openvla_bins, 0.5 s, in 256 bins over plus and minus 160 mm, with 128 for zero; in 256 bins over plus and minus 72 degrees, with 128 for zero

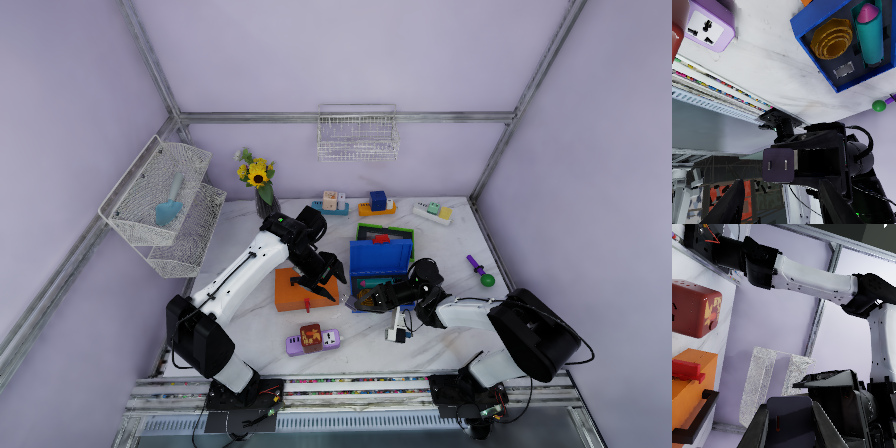R 59 212 710, -96 22 -19, 8 -43 -90, 28. L 1 167 706, 58 67 46, 54 -74 39, 50. Camera 874, 0 -64 -77

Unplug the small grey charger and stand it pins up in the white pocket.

128 129 128 128 128 128 35 128 128 128 128 128 128 139
